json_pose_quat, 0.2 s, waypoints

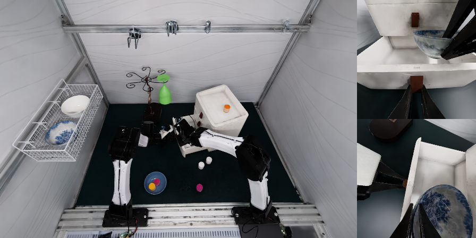R 392 25 96, 59 16 -79, 40 -91 11, 9. L 429 80 37, 23 -92 -31, -97 -24 -1, 15. Camera -130 65 879, 64 -1 -76, -2 -100 0
{"right": {"position": [0.392, 0.025, 0.096], "rotation": [0.012, -0.923, -0.214, -0.321], "gripper": 0.009}, "left": {"position": [0.429, 0.080, 0.037], "rotation": [0.360, 0.636, -0.500, 0.464], "gripper": 0.015}}

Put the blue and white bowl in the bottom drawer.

{"right": {"position": [0.398, 0.019, 0.072], "rotation": [0.016, -0.920, -0.214, -0.329], "gripper": 0.000}, "left": {"rotation": [0.361, 0.636, -0.500, 0.464], "gripper": 0.011}}
